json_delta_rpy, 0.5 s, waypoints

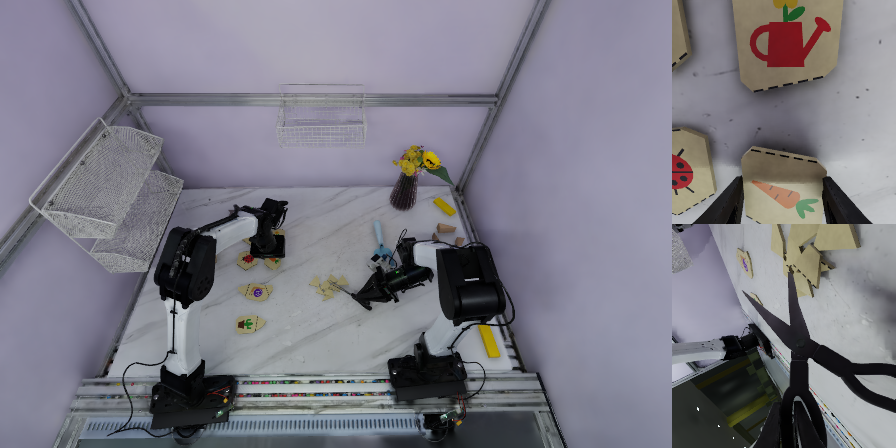R 192 -153 90, -13 88 -46, -21 -48 -85, 8. L 393 115 25, 14 -3 -99, -8 -100 2, 54. Camera -179 -38 904, 62 -6 -79, -10 -100 0

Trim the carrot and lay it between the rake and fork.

{"right": {"position": {"x": 0.3, "y": 0.3, "z": -0.1}, "rotation": {"roll": 0.3, "pitch": 0.2, "yaw": -0.2}, "grip": 0.00}, "left": {"position": {"x": 6.7, "y": 1.1, "z": -11.4}, "rotation": {"roll": 1.3, "pitch": -1.8, "yaw": 0.8}, "grip": 0.54}}
